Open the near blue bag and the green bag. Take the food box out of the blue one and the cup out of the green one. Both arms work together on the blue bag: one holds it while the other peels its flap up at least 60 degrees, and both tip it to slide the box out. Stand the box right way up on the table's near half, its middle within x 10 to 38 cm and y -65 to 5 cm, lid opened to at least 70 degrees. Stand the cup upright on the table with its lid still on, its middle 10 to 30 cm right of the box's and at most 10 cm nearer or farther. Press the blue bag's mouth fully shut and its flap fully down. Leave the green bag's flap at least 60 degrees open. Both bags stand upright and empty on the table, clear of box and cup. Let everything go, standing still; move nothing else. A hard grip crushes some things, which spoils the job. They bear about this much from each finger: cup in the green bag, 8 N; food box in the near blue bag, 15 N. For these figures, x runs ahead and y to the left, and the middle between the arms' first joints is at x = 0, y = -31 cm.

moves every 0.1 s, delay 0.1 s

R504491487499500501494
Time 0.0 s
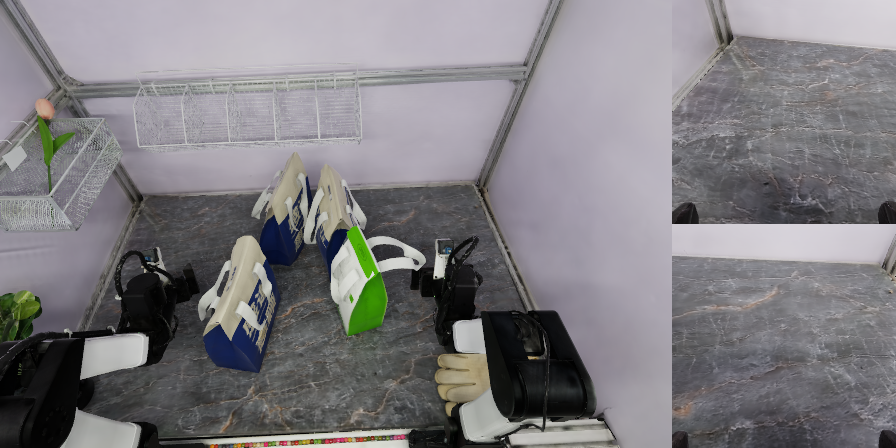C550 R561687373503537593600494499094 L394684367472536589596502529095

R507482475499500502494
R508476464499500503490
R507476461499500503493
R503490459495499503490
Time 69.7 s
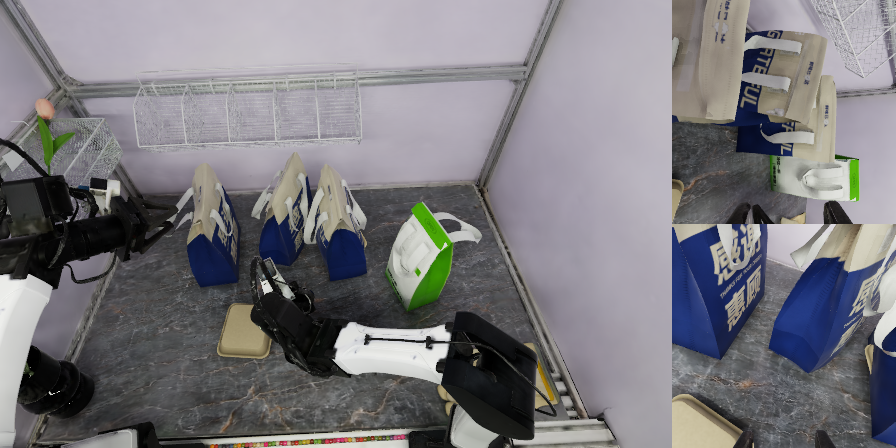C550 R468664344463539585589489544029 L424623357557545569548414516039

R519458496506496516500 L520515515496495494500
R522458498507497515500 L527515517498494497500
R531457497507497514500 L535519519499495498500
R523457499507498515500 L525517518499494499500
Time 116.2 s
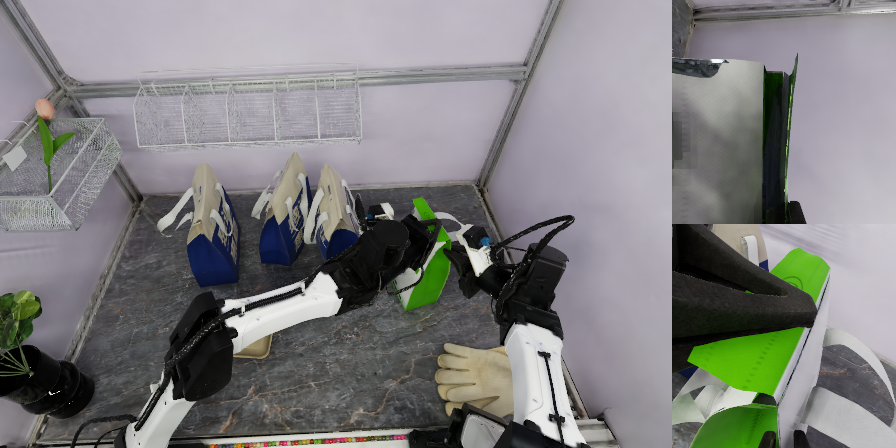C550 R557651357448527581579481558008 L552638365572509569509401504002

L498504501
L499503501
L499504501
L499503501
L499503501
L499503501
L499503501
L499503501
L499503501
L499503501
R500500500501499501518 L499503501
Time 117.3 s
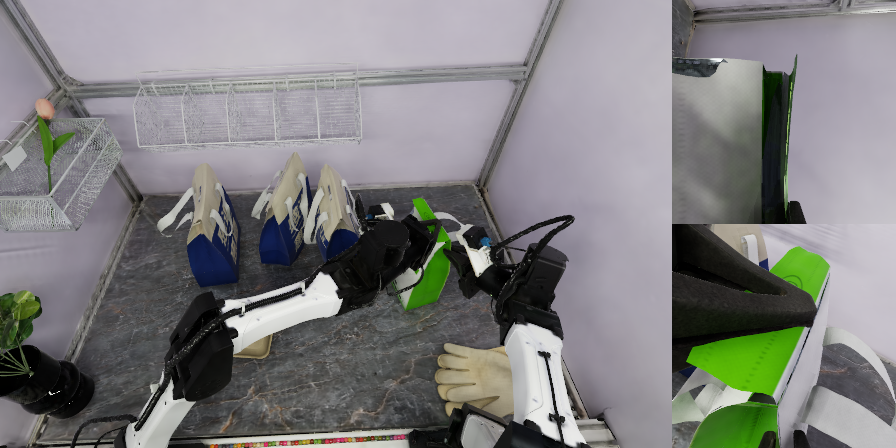C550 R557651357448528581579481558008 L552638365572510569510401504002

R500500500501499501518 L499503500
R499499500501499500510 L499503501
R500497500 L499503501
R501496501 L499503500
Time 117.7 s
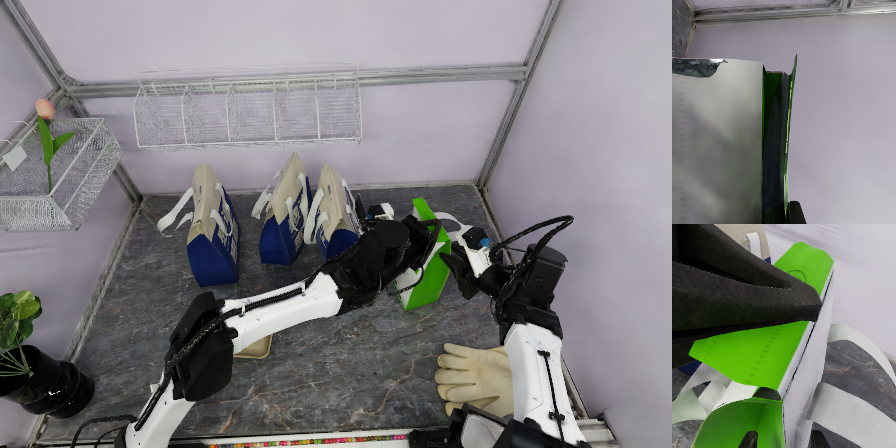C550 R557652356447528580579482558025 L552638365572510569510401504002

R501496501 L499503500
R506495487 L499503500
R512494473 L499503500
R514494463 L500503500
R493507471500496494500 L497490499498500503499
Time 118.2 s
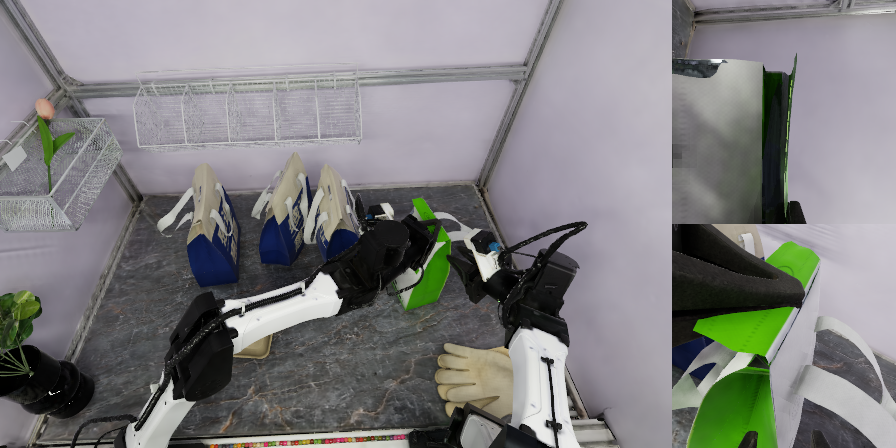C550 R560651354449527582580481557025 L552638365572510569510401504002

R473522483498491489500 L494478498498500506499
R465530491497490487500 L493471498497500507499
R468536493497492484495 L489462495498500505499
R474537494499495481495 L486453492499501503499
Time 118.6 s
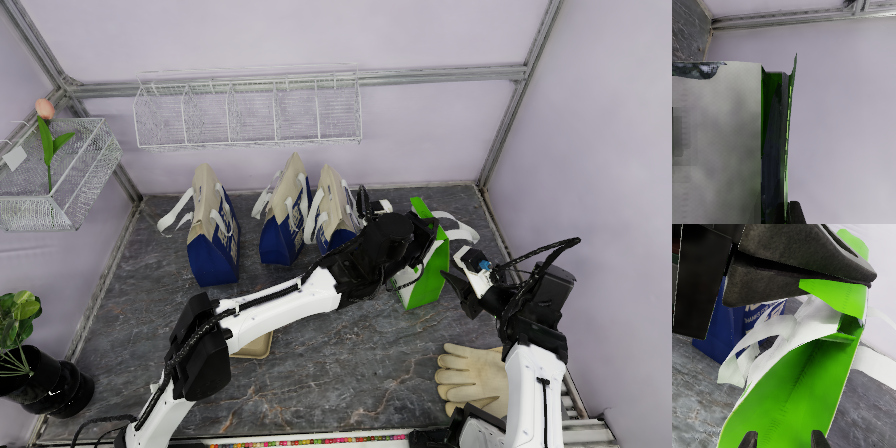C550 R555655346445531577573473563024 L550637365569519570518402508002

R480531496500497481495 L488450490
R483530496502497479495 L481443487503500495499
R484530496504496477495 L474436483504498492499
R487526496504497480495 L475436483505498490499
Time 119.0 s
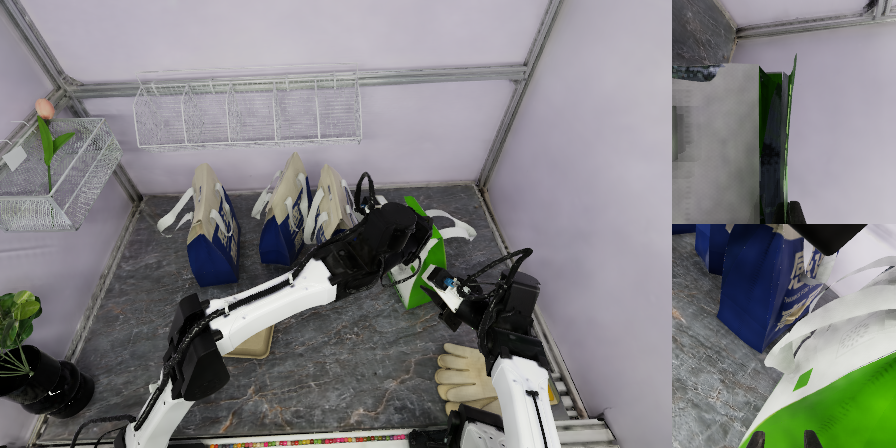C550 R545665343443540572562463569017 L546636365565529570528405513002

R487527494505496479495 L471430481506497487499
R487527493507496477495 L469428480507496485499
R492521495506497481500 L477435483507498485499
R500512500504500487500 L486437487507499484499
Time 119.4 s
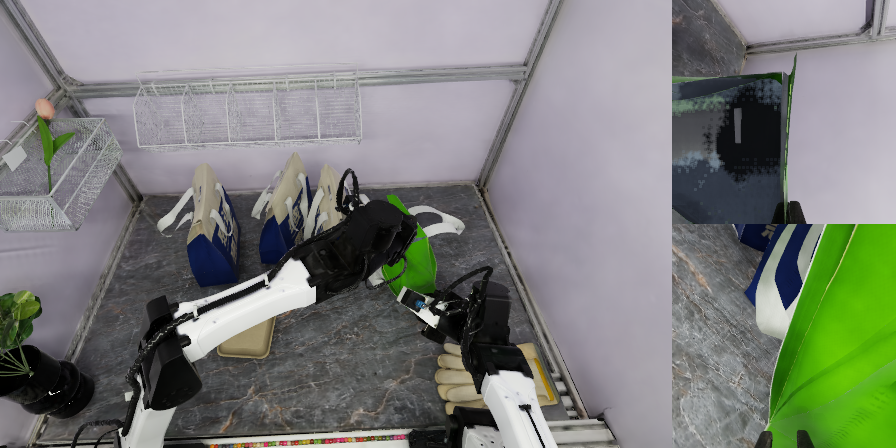C550 R538673340444547569549451572011 L538632362561531573530406515002

R500513499506500485500 L496442489507501484499
R491523493507496480500 L500449490506502485499
R485532486508492476495 L501451489506503485499
R488532486510492474495 L501450489506503485499
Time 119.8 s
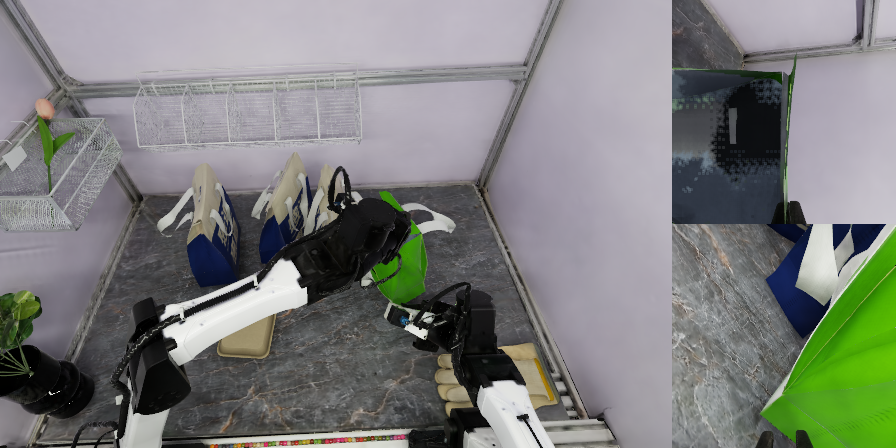C550 R535679337447551568537442573010 L534629362559529575529405514002

R496517504512497482495 L502450488506503485499
R500507519511501489500 L502450487506503485499
R501497531511504495500 L503456488506503487499
R498493534512504499500 L504470491504502490499
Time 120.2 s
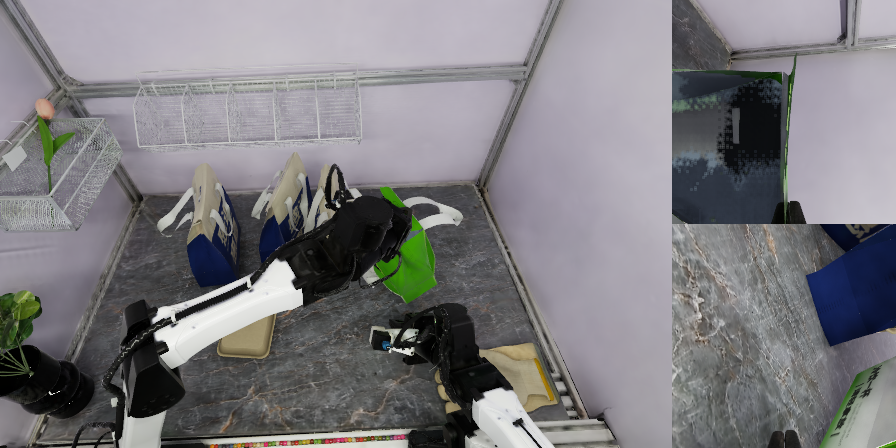C550 R530688334450556566518432571000 L534622360561524576523403512002

R497489532513503500508 L505485495503502494499
R495486529513502501500 L506493497502501496499
R495486525512502502500 L505494497501501497499
R496486518510502501500 L505494498501501497499
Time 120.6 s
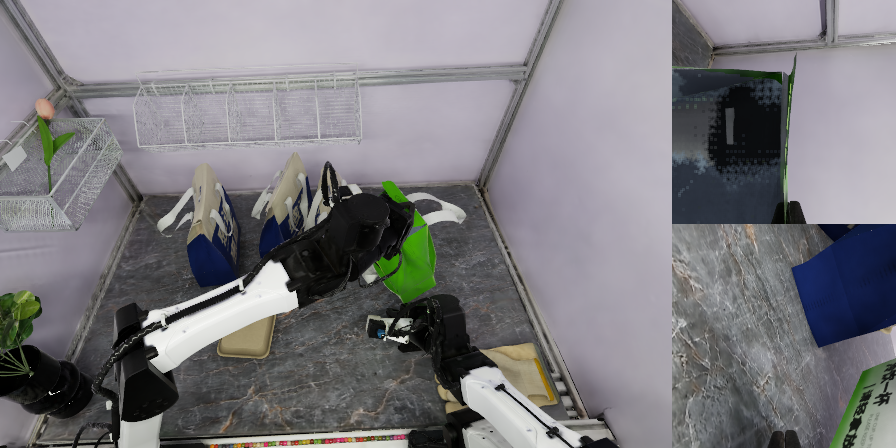C550 R529690341451554569518429568000 L534618358563520575519402510002

R497486516510502502500 L504494499501501497499
R497487515508502502500 L504494499502501497499
R497492515506502501500 L504494499502501497499
R497493514506502501500 L504494499502501497499
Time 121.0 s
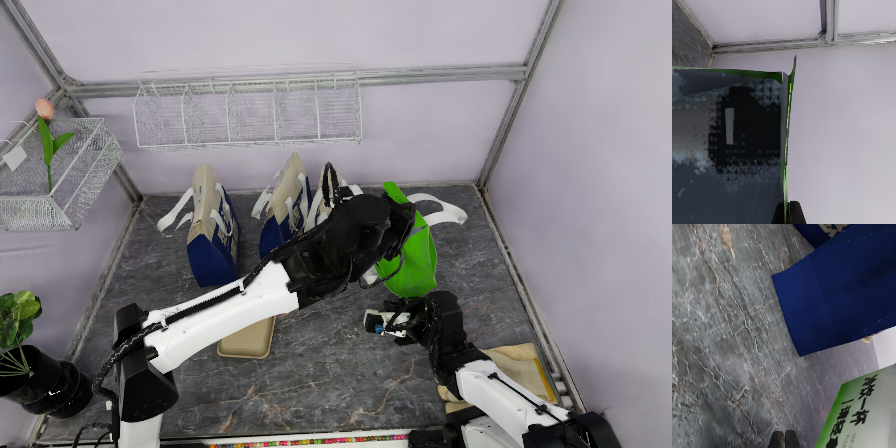C550 R527688345450549572519426564000 L534617357563519575519402510002

R497490515507502502500 L504496498
R497488514507502502500 L503498498
R498488511506502501500 L502500499
R499488509505502501500 L501502500
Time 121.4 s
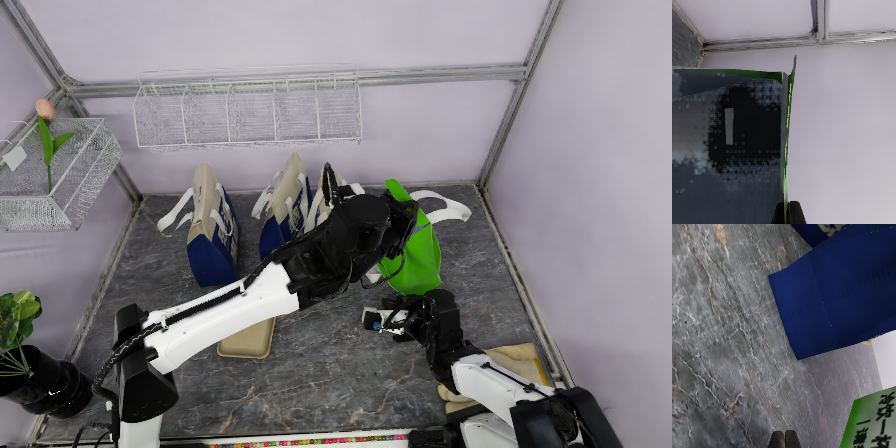C550 R527689347450547573520424563000 L535615357564517575516402508002

R499490507504502501500 L501503500
R499491507503502501500 L501504500
R499492506503502501500 L500504500
R499492506503502501500 L500504500
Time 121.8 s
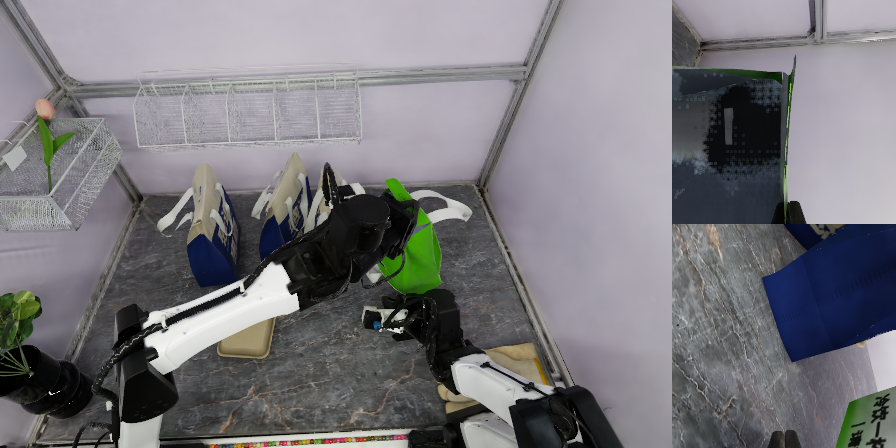C550 R527688348450546573520424561000 L535615357564516575515402508002

R499492506502502501500 L500503500
R500494505
R500495504
R500498502
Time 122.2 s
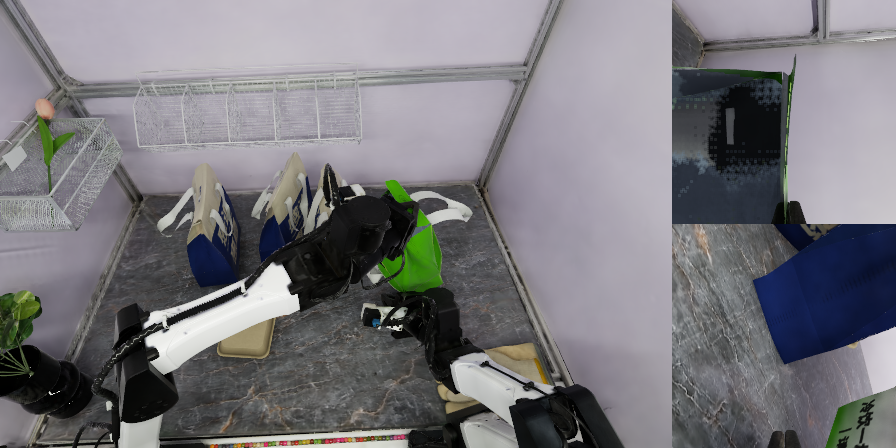C550 R526687349450545575521423560000 L535616357564517575516402508002

hold
hold
hold
R509492504504503493500 L491497497499499501499
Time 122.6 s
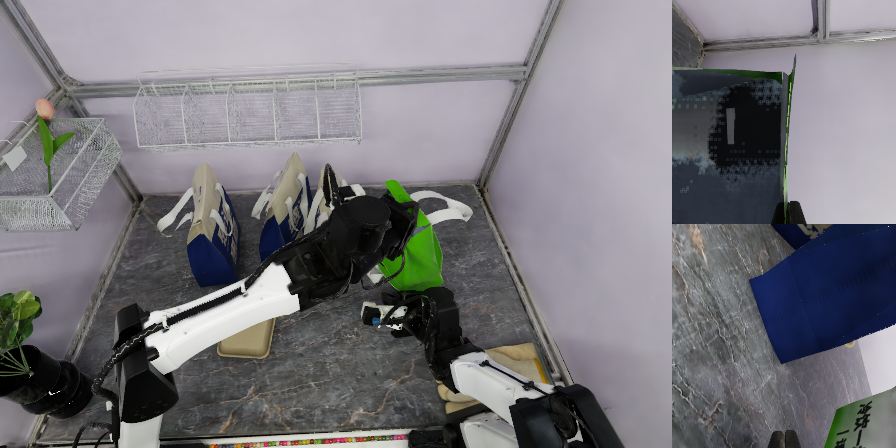C550 R526686349451544575522423560000 L535616357564517575516402508002

R518484507509505487500 L483495493
R524480509512507482500 L474492489498500503499
R527482509513507479500 L468485487
R526487508512507477500 L464481486498500502499
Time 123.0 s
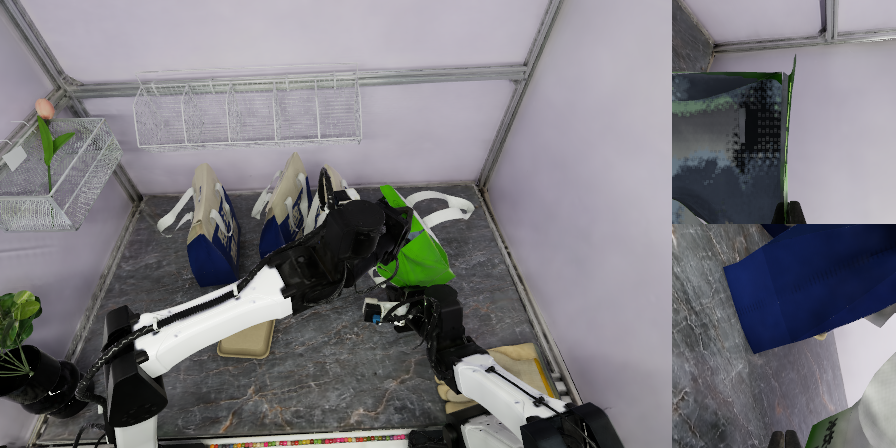C550 R529681351458540581517416551000 L532617355563519575519402509002

R526487508511507475500 L462486485498500504499
R523483506511505481500 L459493484497500507499
R519478505511503487500 L457499483495500510499
R515484503508502492500 L467503488495499509499
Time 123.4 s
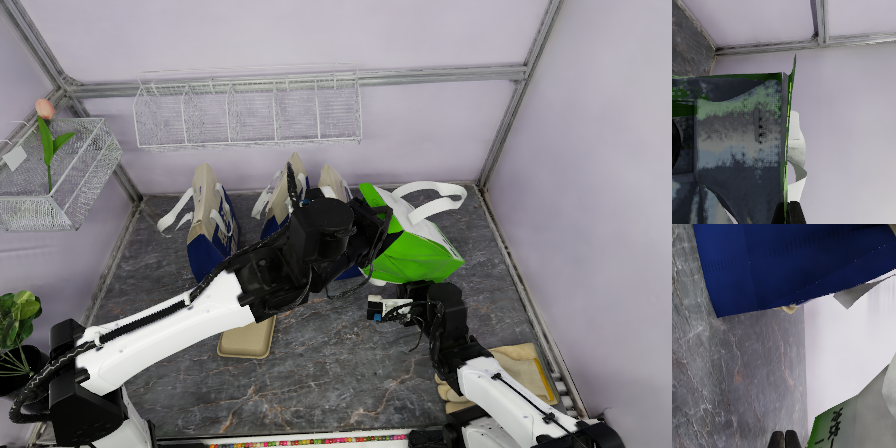C550 R535675354469536588503408539000 L521611349563521575521403509002

R511482502507500500500 L465505489495499509499
R507478501507497508500 L462509488495499511499
R505479501507496509500 L467512491495499510499
R500472500509495513500 L464509489496500508499
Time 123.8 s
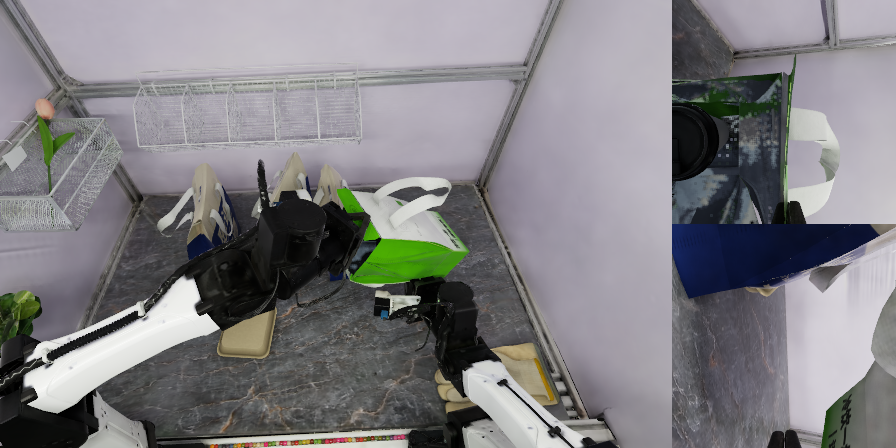C550 R539671355470530591504406533000 L511610344562527574527404512002

R496468499510494517500 L461511487496500507499
R497472498509496514500 L468513490496500507499
R496469498512494511500 L467512489497500506499
R496467497515491507500 L466514488498500505499
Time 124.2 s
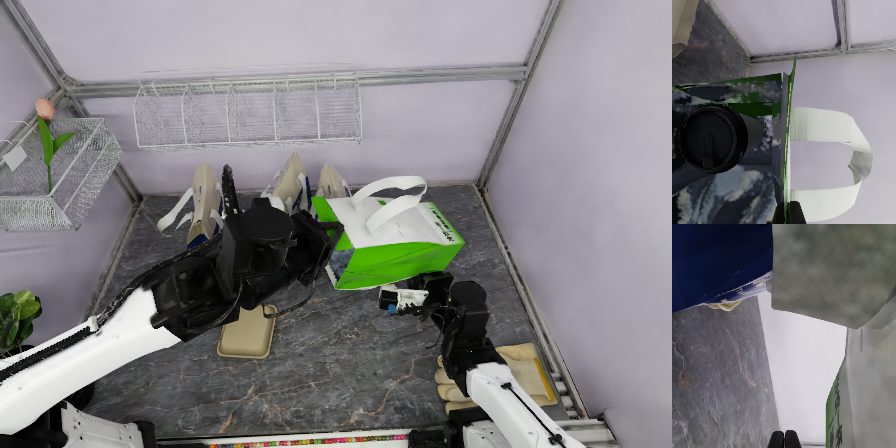C550 R539663355464519591516405526000 L500610340560530574530406514002

R497468496518489501500 L465521487497500505499
R495470495520487496500 L467518488498500504499
R492474494520485491500 L469518491498500503499
R490476493521484487500 L471523492498500504499
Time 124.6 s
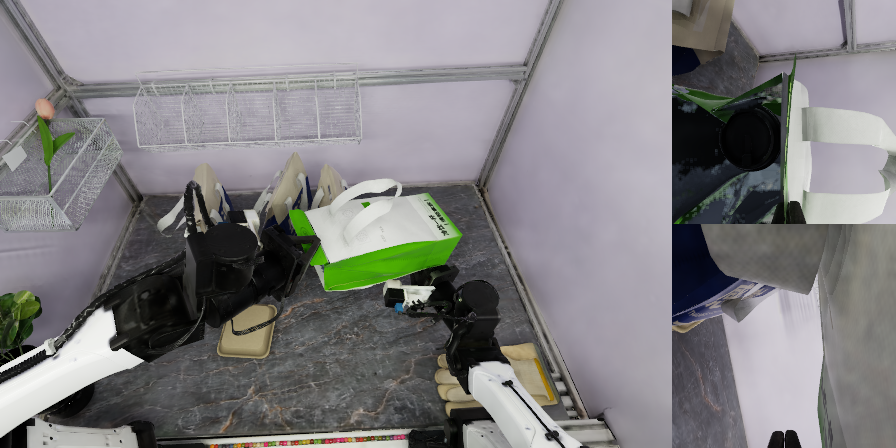C550 R538655356457505590518403514000 L492613335561532573531406515002

R489479491516487487500 L471529492499499503499
R488479490512490488500 L472533491
R490481492509493491500 L480526495
R492490494503495497500 L484527498
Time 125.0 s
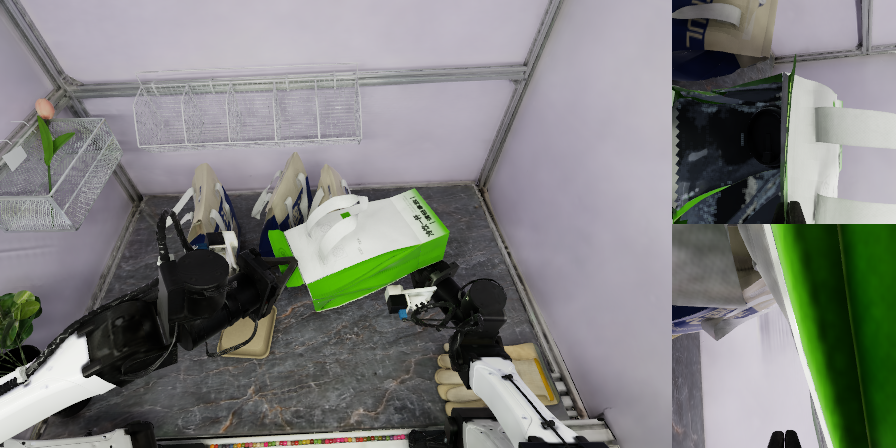C550 R536649354447496584508400500000 L481623330560534572534407516002

R493502495495496502500 L487530499
R493507495492497504500 L486537498
R496508497495498499500 L490538500
R501508499500499492500 L496536502501500498499
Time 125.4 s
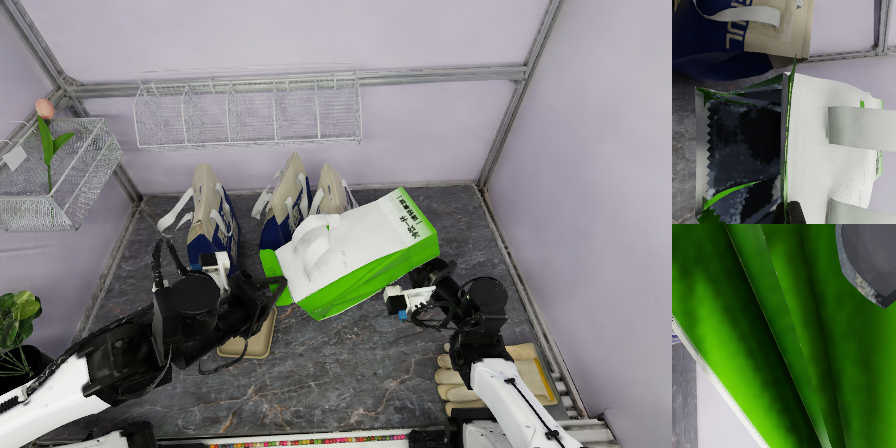C550 R534648353444497583508400502000 L476634328559535572535408517002

R504509500502499489500 L499533504
R505511501502499489500 L501535504502500496499
R506514501501499491500 L502532504503499494499
R505513501500499493500 L501527504503499494499
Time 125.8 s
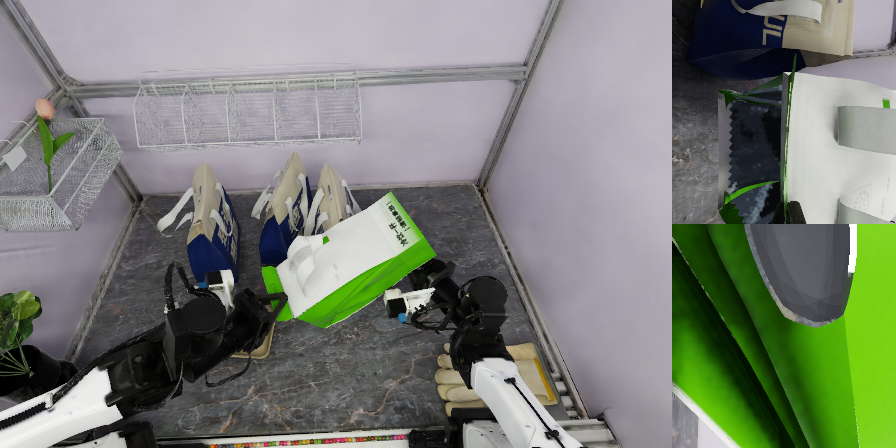C550 R535651354443501582501400501000 L475648327560535572534408517002

R504513500495499501500 L501523504503499493499
R504513499491500509500 L503520505504500492499
R502512498493499507500 L503522505504499493499
R501510497498498502500 L503523505503499494499
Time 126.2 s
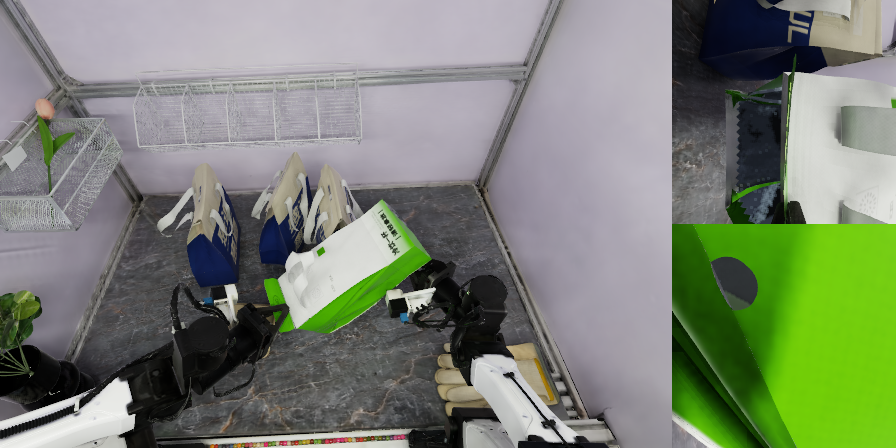C550 R536653355443504582502400505000 L474658327561531573530406515002

R500509496502497498500 L503519505503500493499
R499509495504497495500 L503517504503500492499
R497506494508495493500 L502517504503500492499
R496502493510493491500 L502516504503500492499
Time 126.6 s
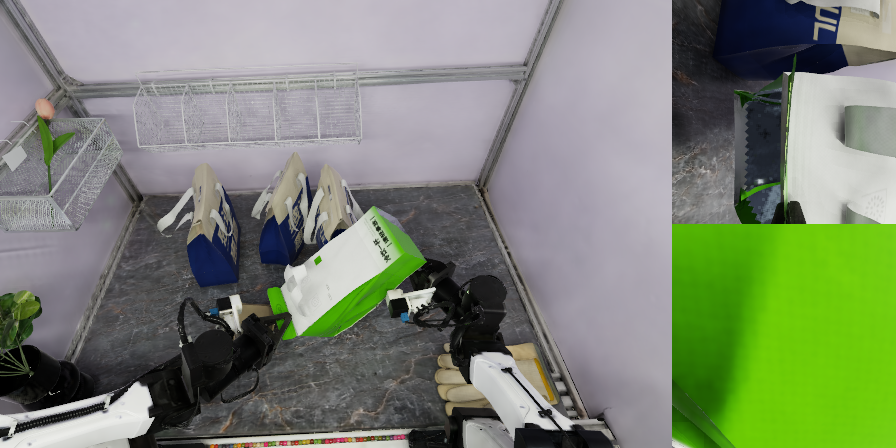C550 R535654355442503581502400505000 L474667328562528574527405513002

R495501493511492491500 L502512504503499492499
R496500492510493492500 L503505504503499492499
R495498492509493493500 L502503503503499493499
R494497491508494493500 L501502503502499494499
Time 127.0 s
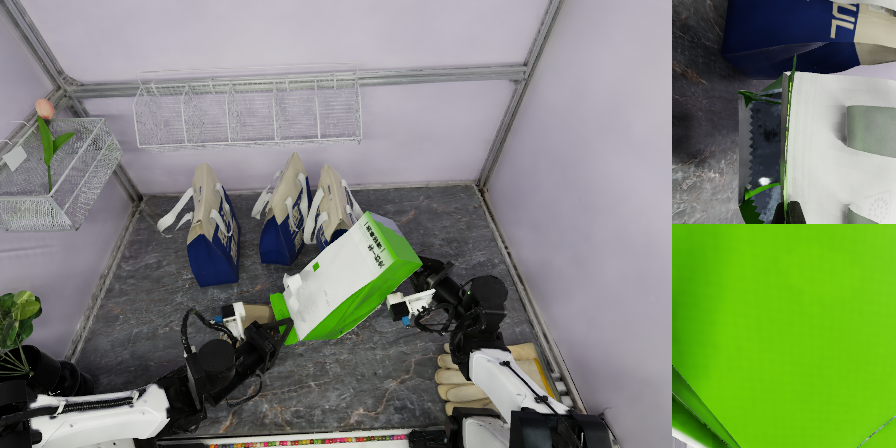C550 R534653355437499578495400495000 L475673328563523574523403510002

R494497492507494493500 L501503503501500495499
R494496493507494493500 L501503502501500495499
R493494493507493494500 L501504502501500495499
R494492494508494494500 L500505502500499495499
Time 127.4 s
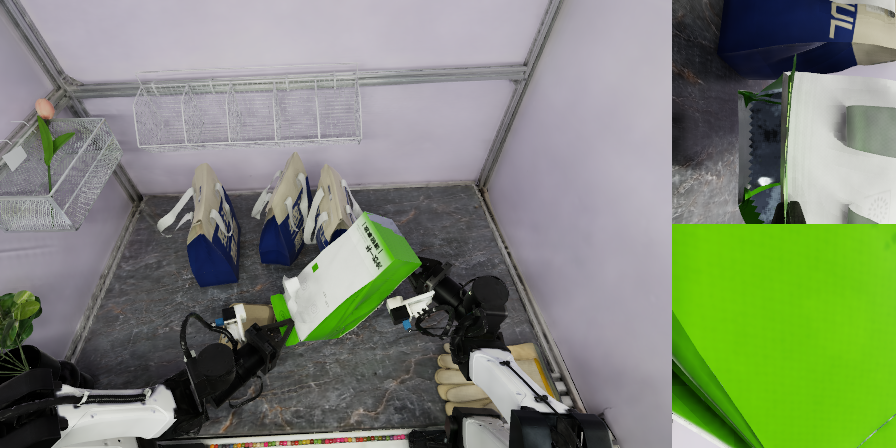C550 R533652353434498575492401490000 L475675328564519575520402509002

R496493495506495495500 L500503503500499496499
R497496496505496496500 L500502503
R498498496503497497500 L500501502
R499500497502498498500 L500502502
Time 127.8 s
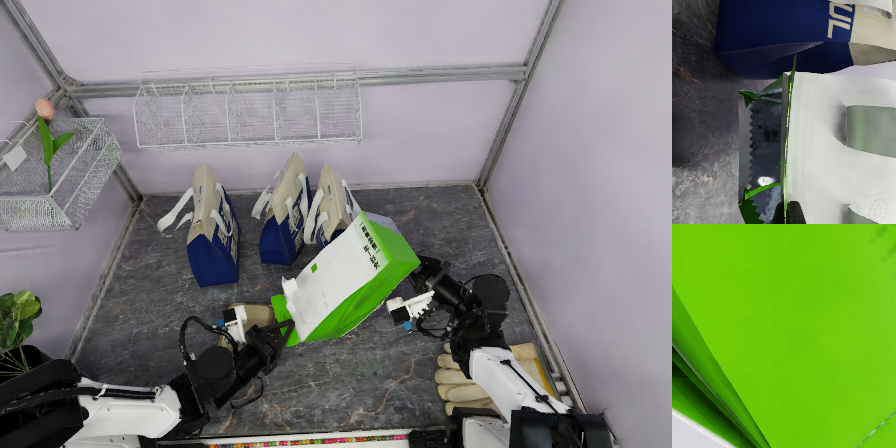C550 R532650353431496572489402484000 L475675328564516575516402507002

R500500498 L499503502
R500500498 L499504502
L499504502
L499504502
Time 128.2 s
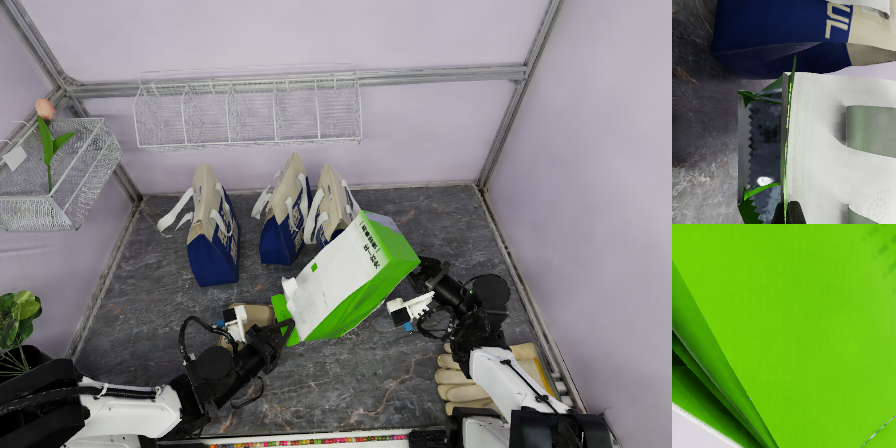C550 R531650352430496571488402483000 L475675328564516575516401507002

L499502502
L499501501
hold
hold
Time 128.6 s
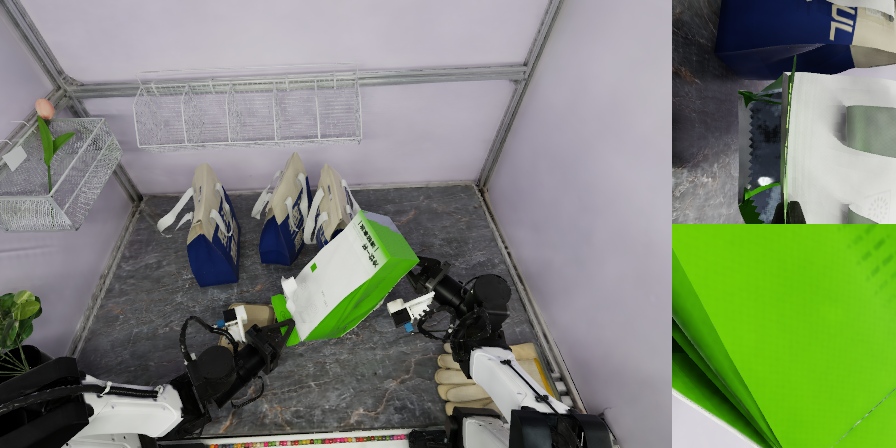C550 R531650352430496571487402482000 L475676328564516575515402508002

hold
R499496499501499499500
R498491499503498497500
R497487499504497496500
R497485499504497496500
R496486498504496496500 L500503500
R495486497504496495500 L500505500499501503499
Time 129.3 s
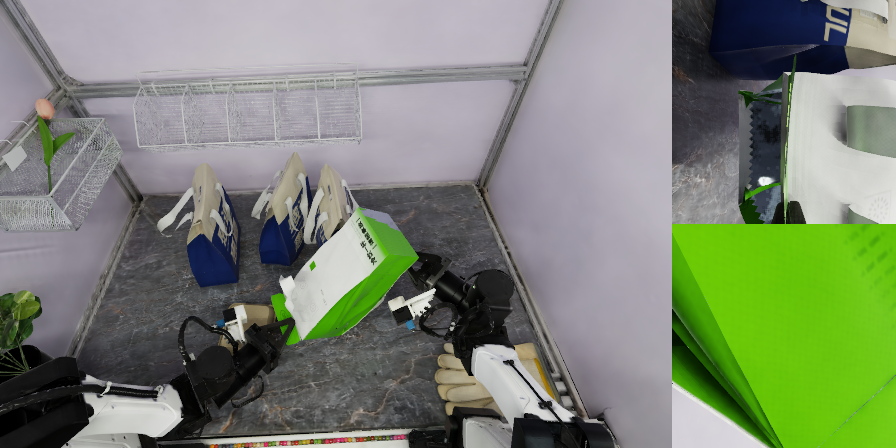C550 R531646352428496569485404478000 L475674329564514575513401508002

R494485497504495495500 L499506500499501504499
R493484496505495495500 L499506500499500504499
R494488496504496497500 L500507499499500504499
R496492496503497498500 L500509499499500505499
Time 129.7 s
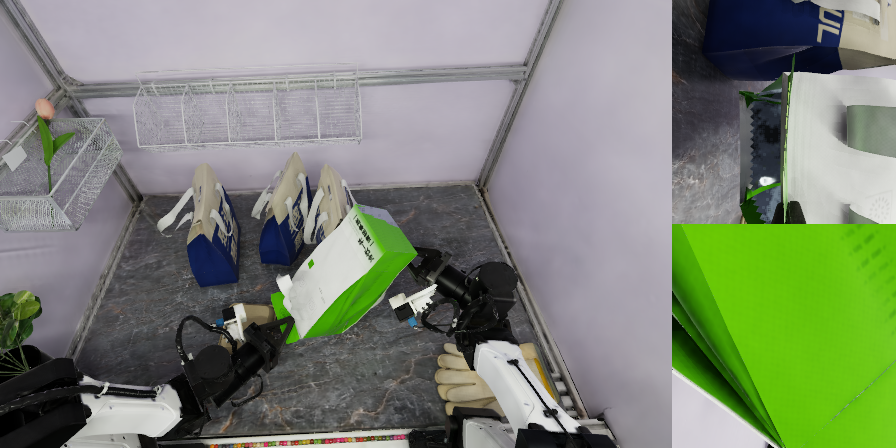C550 R530643352426497567481405474000 L475673329564513575512401507002

R497494497502497499500 L500510499499501505499
R496493497503497499500 L500508499499500504499
R496492497503497499500 L500507499499500504499
R496491497503497500500 L500507499499500503499
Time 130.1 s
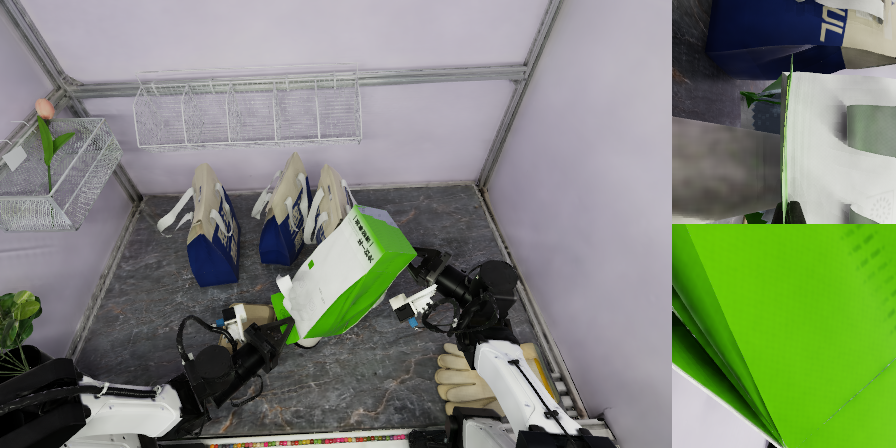C550 R530643352426498567480405475000 L475674329564514575513401507002

R497492497503498500500 L499507500499500503499
R497494497 L498507500499500503499
R498494497 L499507500
R498495498 L499506499
